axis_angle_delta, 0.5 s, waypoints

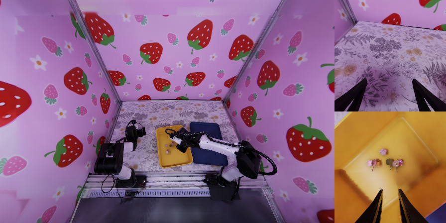R 214 -30 82, 20 32 -93, 85 -52 0, 32. L 383 305 64, 86 1 -51, 5 -100 7, 93. Camera -105 60 889, 63 0 -78, -1 -100 0

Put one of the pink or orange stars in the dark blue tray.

right position: 2.5 7.4 -2.7; rotation: 0.77 -0.39 0.51 12.2; gripper: 3.3
left position: 0.0 0.0 0.0
